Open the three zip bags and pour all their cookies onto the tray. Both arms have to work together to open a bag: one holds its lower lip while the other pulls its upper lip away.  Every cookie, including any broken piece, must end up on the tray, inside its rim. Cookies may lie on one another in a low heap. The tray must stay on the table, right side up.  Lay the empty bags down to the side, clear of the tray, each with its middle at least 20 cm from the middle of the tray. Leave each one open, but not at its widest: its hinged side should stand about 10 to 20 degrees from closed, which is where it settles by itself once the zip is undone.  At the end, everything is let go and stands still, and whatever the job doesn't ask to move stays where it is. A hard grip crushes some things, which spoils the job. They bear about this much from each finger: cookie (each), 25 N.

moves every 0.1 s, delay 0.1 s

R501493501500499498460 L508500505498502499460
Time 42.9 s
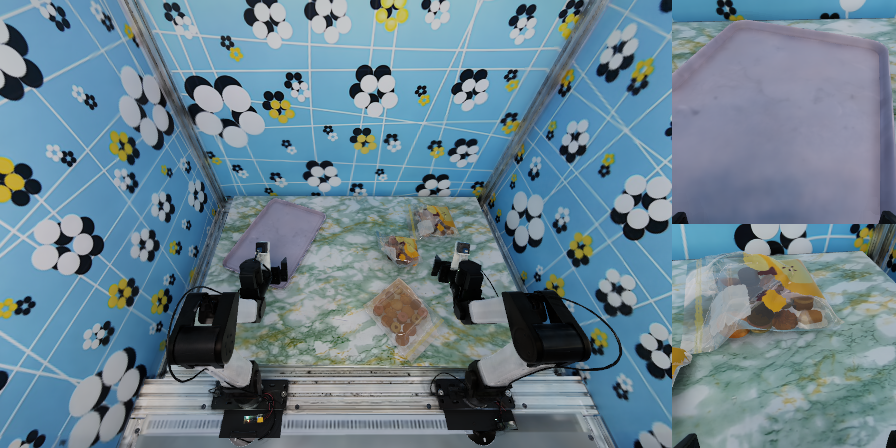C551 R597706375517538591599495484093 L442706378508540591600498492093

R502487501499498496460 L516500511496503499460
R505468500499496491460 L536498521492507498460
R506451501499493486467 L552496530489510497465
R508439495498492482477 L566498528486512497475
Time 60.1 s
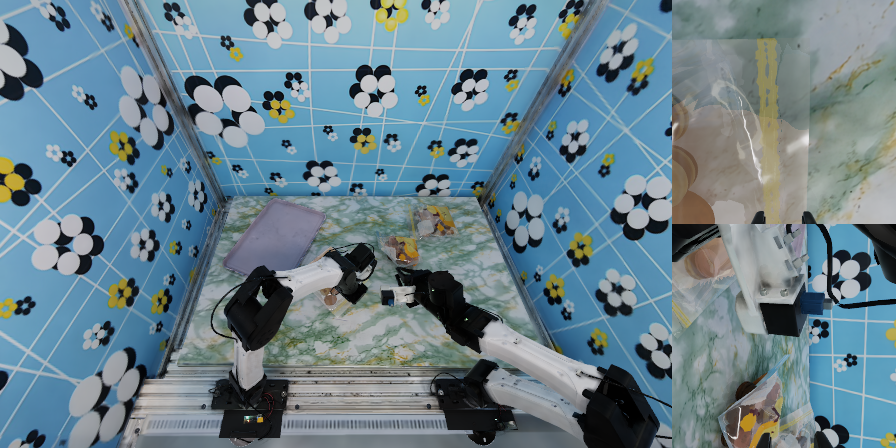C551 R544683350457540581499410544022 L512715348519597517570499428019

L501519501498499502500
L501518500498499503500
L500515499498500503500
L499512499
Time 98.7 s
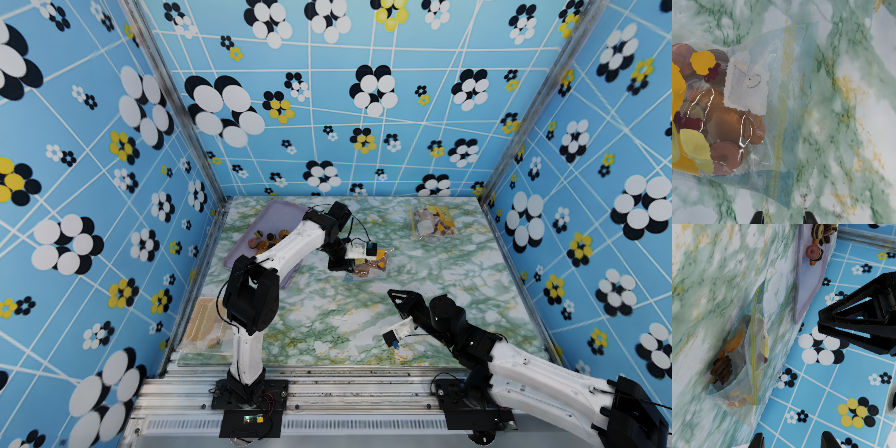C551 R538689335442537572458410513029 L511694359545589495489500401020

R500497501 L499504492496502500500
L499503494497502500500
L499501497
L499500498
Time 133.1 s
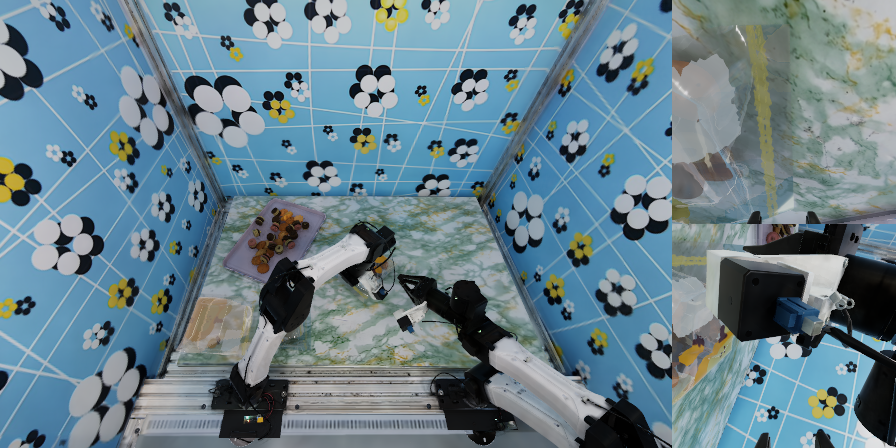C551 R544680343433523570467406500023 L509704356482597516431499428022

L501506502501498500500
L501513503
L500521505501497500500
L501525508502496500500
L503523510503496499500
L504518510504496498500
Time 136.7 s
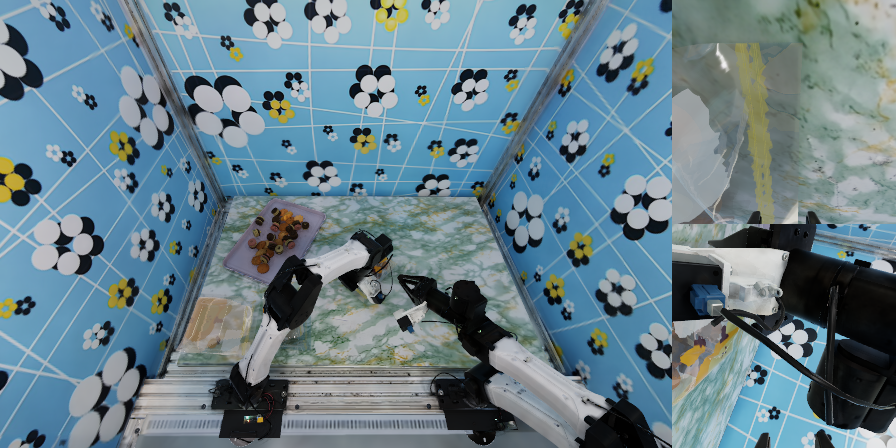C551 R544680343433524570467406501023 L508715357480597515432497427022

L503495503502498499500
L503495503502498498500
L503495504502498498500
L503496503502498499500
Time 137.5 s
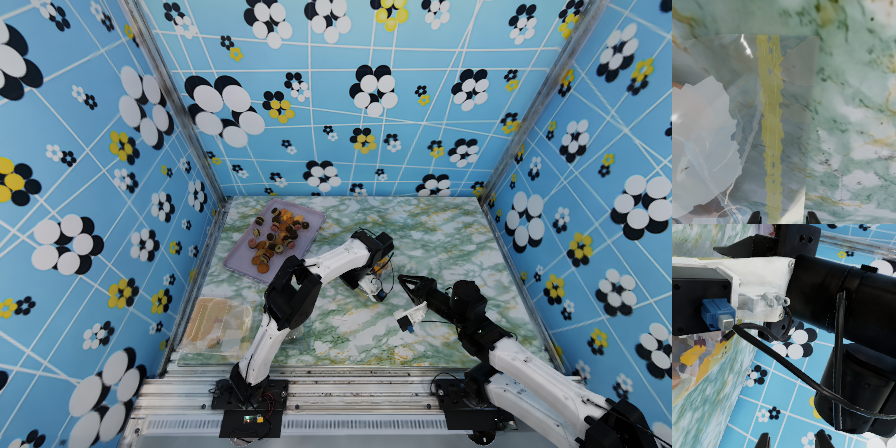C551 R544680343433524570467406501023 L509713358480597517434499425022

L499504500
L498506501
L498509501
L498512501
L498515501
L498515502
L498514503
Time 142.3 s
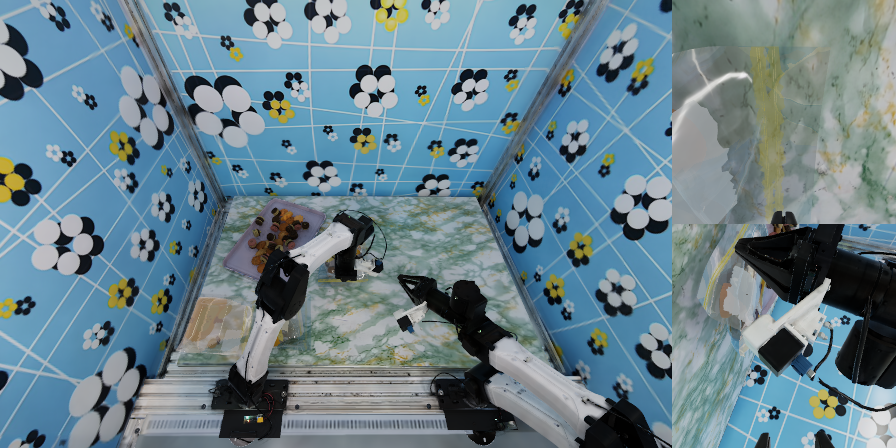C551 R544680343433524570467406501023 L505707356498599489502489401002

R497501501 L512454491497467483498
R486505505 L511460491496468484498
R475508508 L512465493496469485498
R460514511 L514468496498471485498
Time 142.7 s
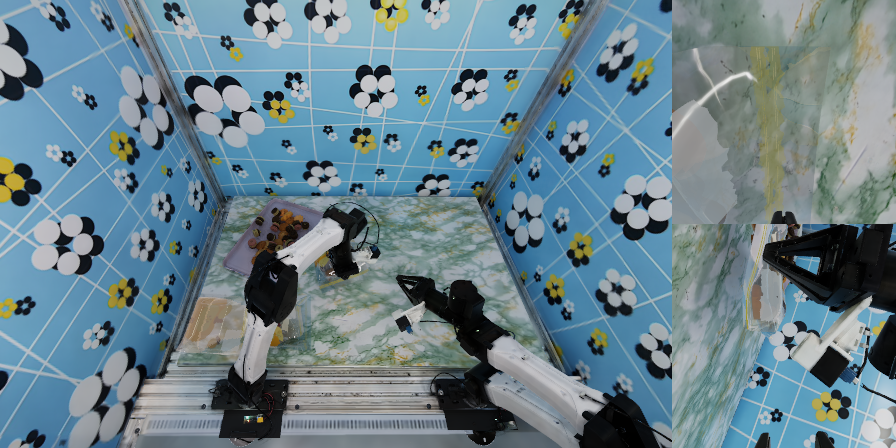C551 R543682343433525570467406501023 L506701354511599487528484405002

R454512514503502502500 L515469498499473485498
R456503519506504505500 L515470500500474485498
R463494523508505507500 L515470502500475485498
R475484525509505508500 L515472503501479486498
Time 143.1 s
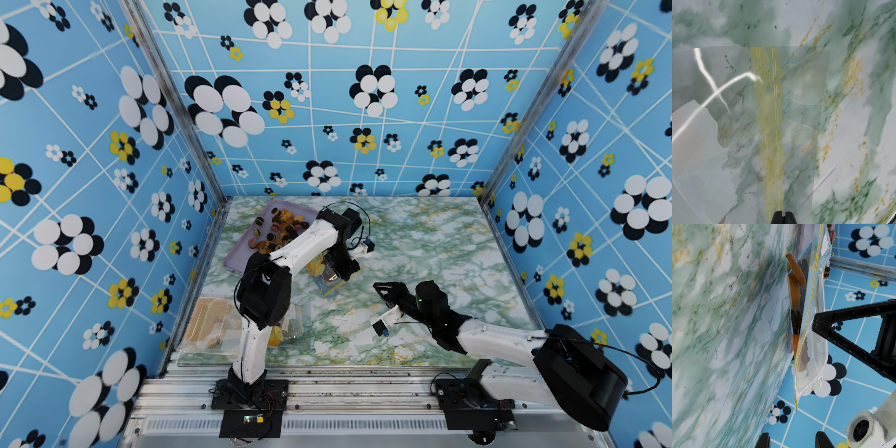C551 R527695345432535565460409507023 L507699352522596485554475419002

R482483522508504508500 L515473504502482487498
R490484514506503506500 L513473503503488489498
R495488507504502505500 L512474502503492490498
R498492502503501503500 L510475500503496491498
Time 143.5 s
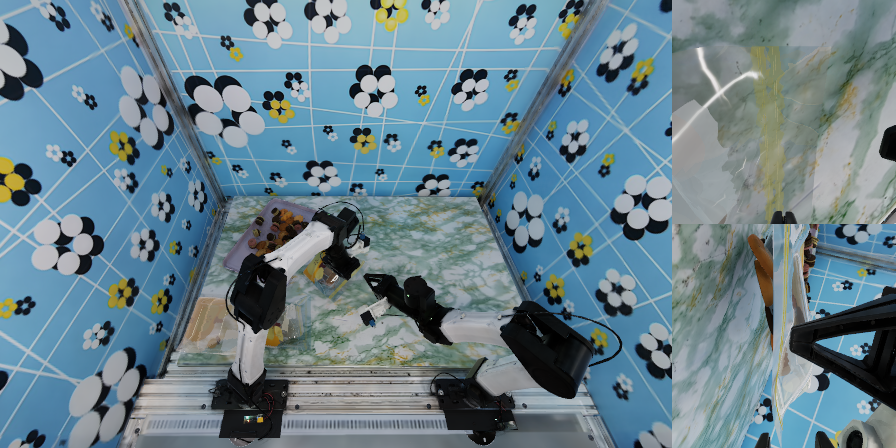C551 R522693351433528569464407503023 L508699353529595488565472429002

R498495500502500502500 L509476499503497492498
R498496499 L509476498502498493498
R498497499 L509477498502499493498
R499498500 L507479498503500494498
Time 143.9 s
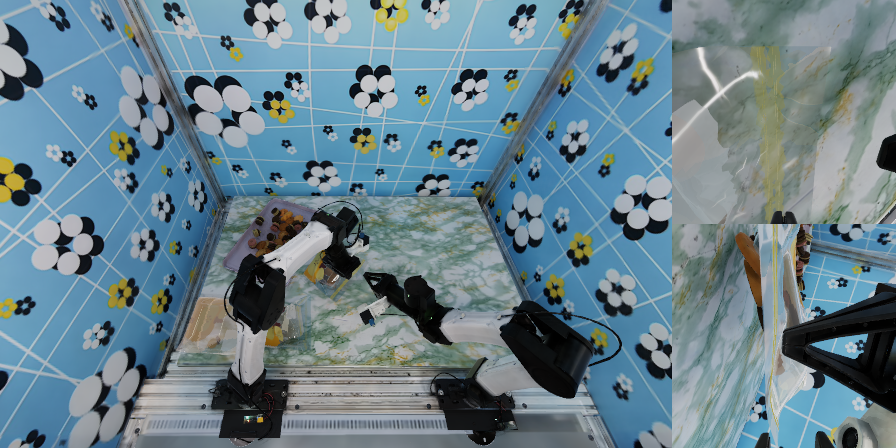C551 R521692351433526570465406502023 L509698353531594489566470432002

R499499500 L505482500504500496498
L503488501503500498498
L503495502
L502500502
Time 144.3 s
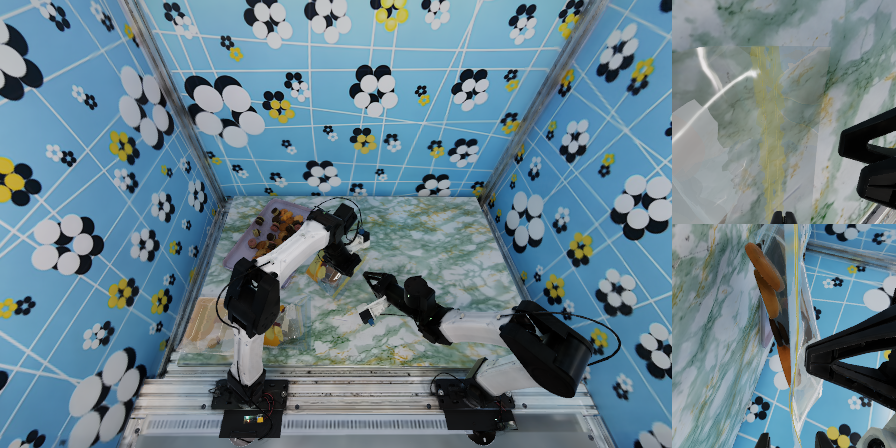C551 R521691351433525570466406501023 L510692353536593491566468432002

L501502502
L500503501
L499504501
L499504501
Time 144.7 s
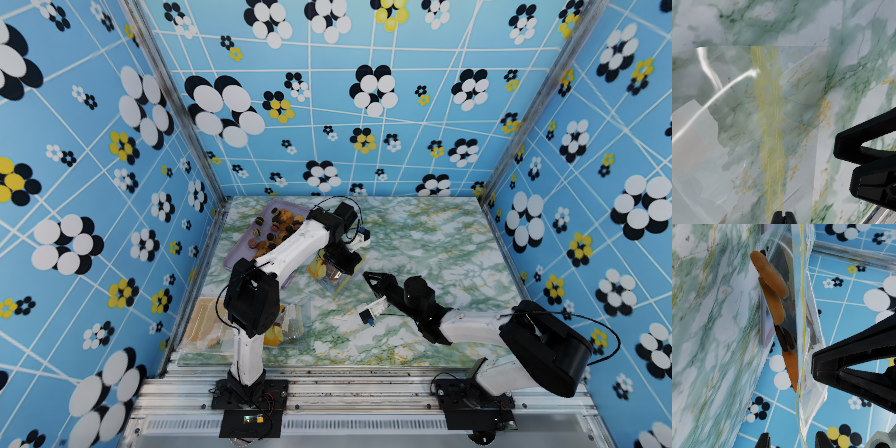C551 R521691351433525570466406501023 L510691353537593492566468431002

L499505501
L499505500
L499505501
L499505501
L499504501
L499503500
hold
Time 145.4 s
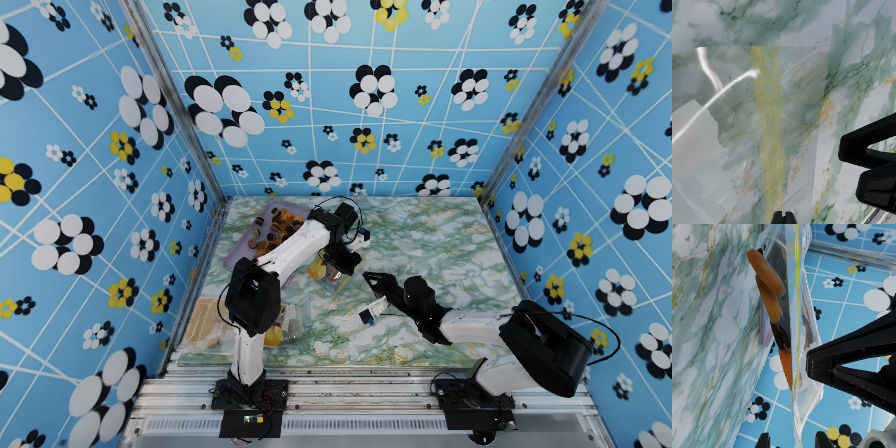C551 R521691351433525570466406501023 L510692354536593492566468432002

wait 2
R499501502
R497502504
R493502508500500501500
R489499512
R487494514502500503500
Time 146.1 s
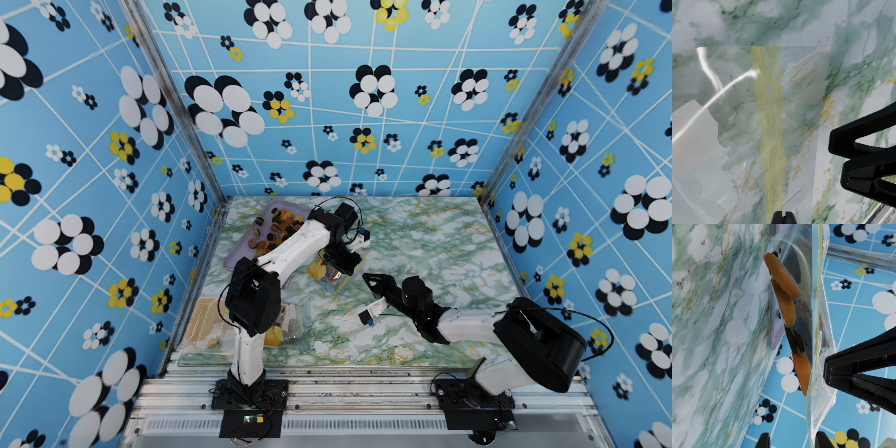C551 R520695352433528569464407503023 L510692354536593492566469432002

R487491513503500504500
R491490510503500504500
R493490507503500503500
R495490506503500503500 L503499497
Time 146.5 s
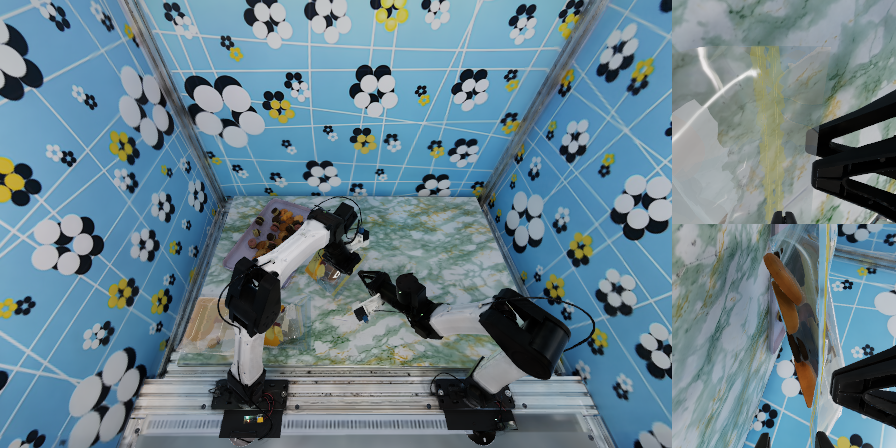C551 R517696355433527569465406503023 L509693354534594493567471432002

R496490505503500503500 L503499497
R496489505503500503500 L503499497
R496490504502500502500 L503499497
R496490504502500502500 L503499497
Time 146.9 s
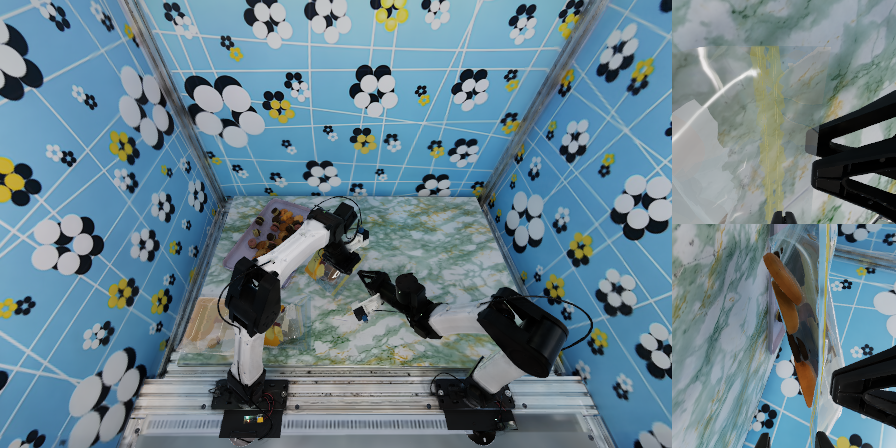C551 R517696355433527569465406503023 L509693355534594493567471432002

R496490504502500502500 L503499497
R497492503 L503499496
hold
R502504498 L496501502
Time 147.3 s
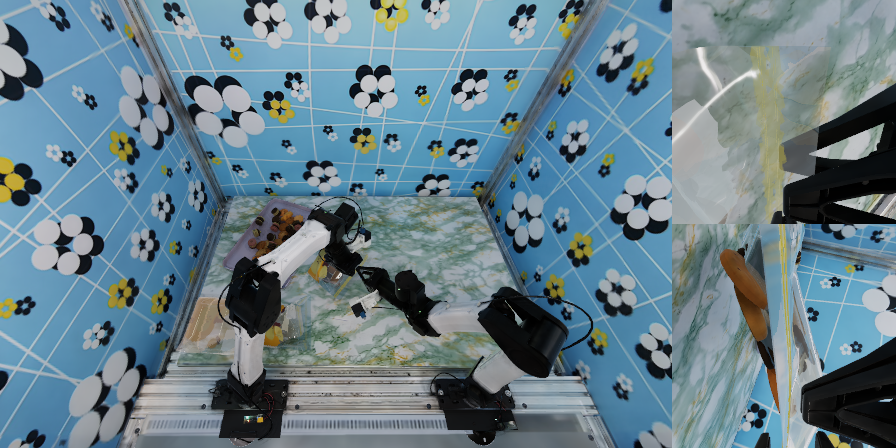C551 R516692357432523570468405501023 L511692353537592491565467432002

R502504498 L495501503
R502504498 L496501503
R502504498 L496501503
R502504498 L497500503
R502504498 L497500502
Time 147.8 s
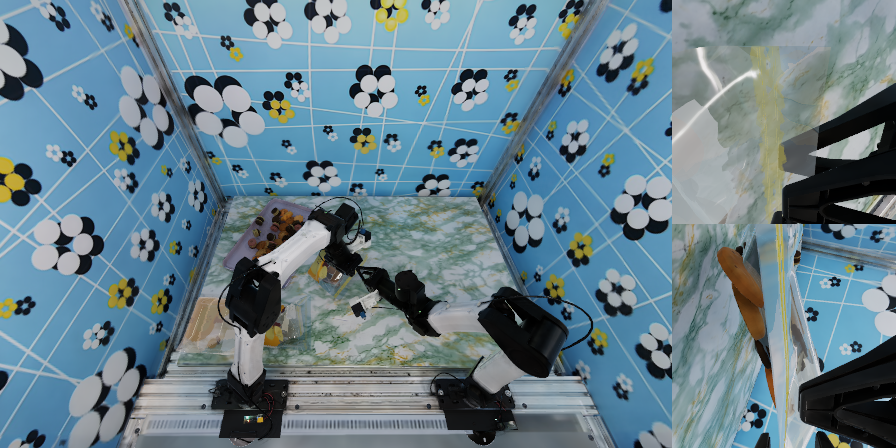C551 R516692357432523570468405500023 L511692353537593491565467432002

R502504498 L498500501
R501503499
R501502499
hold
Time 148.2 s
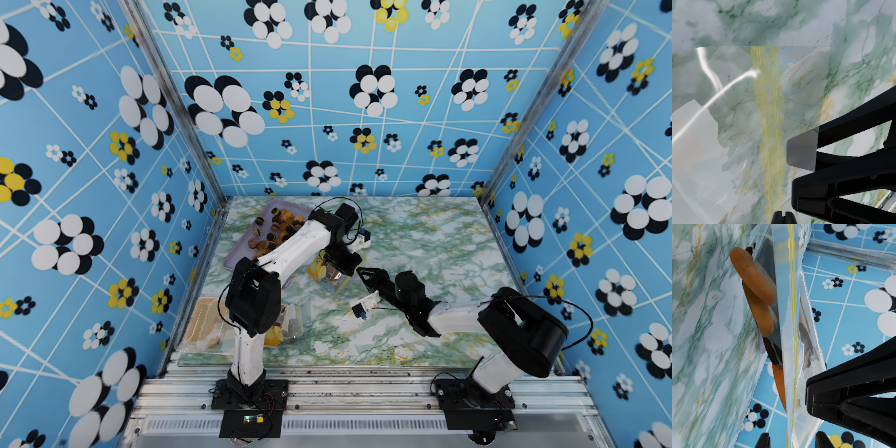C551 R516693356433524570468405501023 L510693353535593492566469431002

R500501500500500500478
R500500500500500500478
R500499500500500500493
R499495502 L502499502
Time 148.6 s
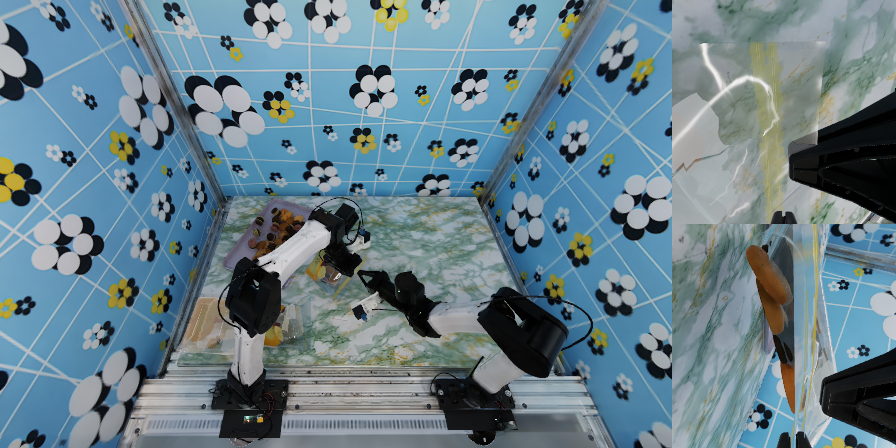C551 R516695356433527569464407502004 L510693353534593491566469432002

R499491503501501504500 L502498503
R498490503502500505500 L503498504
R498490503502500504499 L503498504
R498490502502500504499 L503498504
R498490502502500504499 L502498503
R498491502502500504499 L502498503
R498492502502500505499 L501496503500501496498
R499493502503499506499 L500495503499502495498
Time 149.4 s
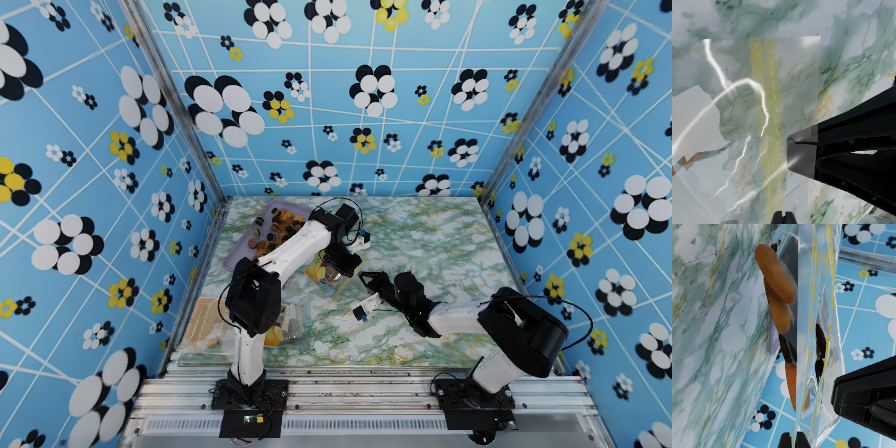C551 R517696356433528569463407502003 L510693352534593490566469432002

R500495503504498507499 L498492502497504493498
R500495502505497507499 L497489501496505492498
R500495502505497508499 L495488501494505491498
R501497502505497507499 L496489501494506491498
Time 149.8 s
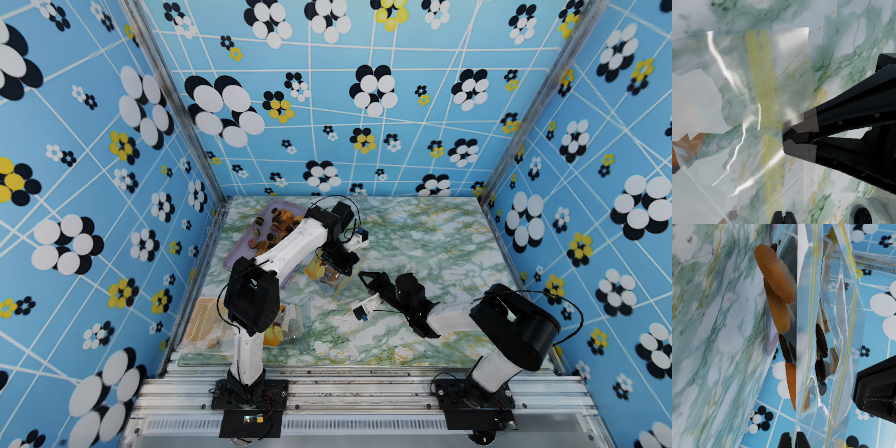C551 R517697356432524569467406500003 L508691353538592487563464431002

R502499501504497507499 L496490501493506490498
R503500501504497506499 L497493501493506490498
R503501500503497505499 L498497501493505492498
R502501500502498504499 L499499501494504493498
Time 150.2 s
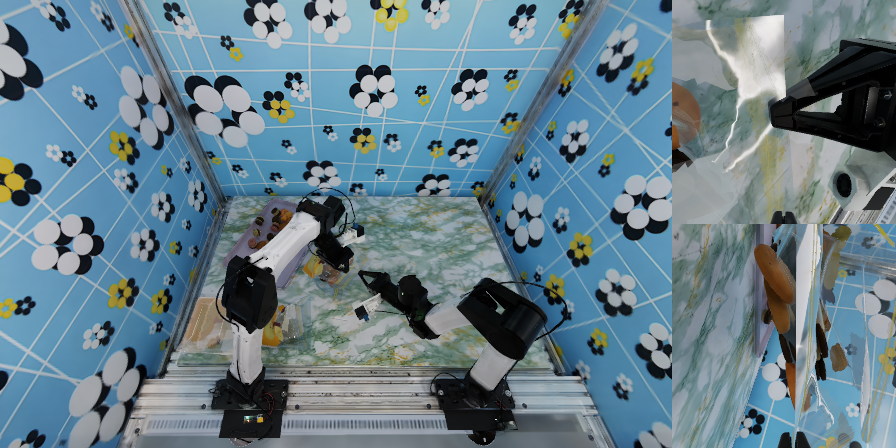C551 R517697357429517568472404495003 L506686353545587481557456430002

R501499499502498503499 L500501501495503495498
R501498499501499503499 L501503501496502497498
R501498499 L502504501497502498498
R501498499 L502505501497502498498
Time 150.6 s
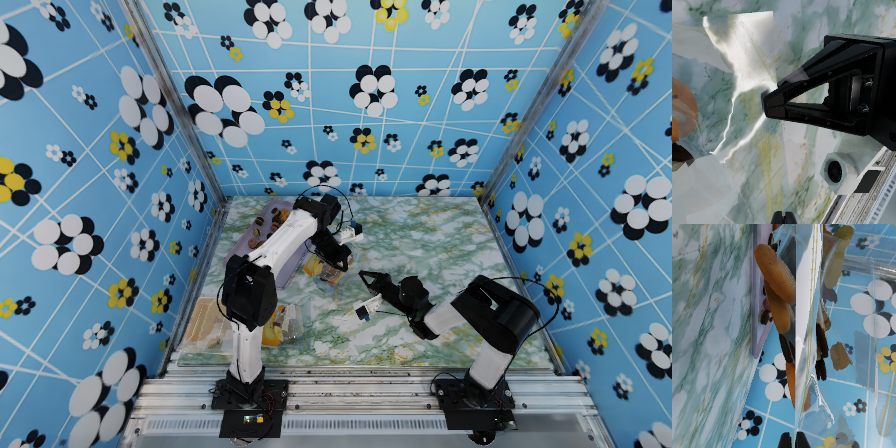C551 R517698357428515568474404494003 L506685353547585479554453430002

L502506501497502498498
R500498499 L502506501497501498498
R498496499 L501504501
R497494499
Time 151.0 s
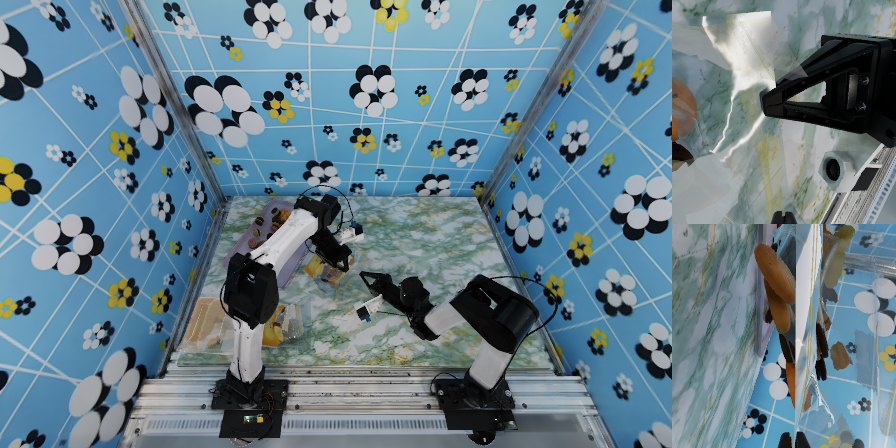C551 R518699357429516568474404495003 L506686353548584476552450431002

R497493499502498502499
R497492499502498502499
R497493499502499502499
R497493499
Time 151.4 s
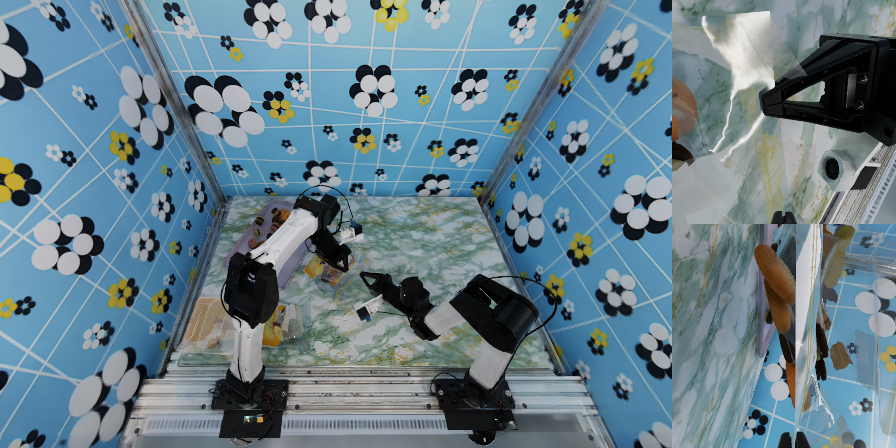C551 R518699357428516568474404496003 L506686353549584476552449431002

R498493500
R499493500
R499494500
R499494500502499501527
R499494500502499501527
R501502501501500497517 L500501498
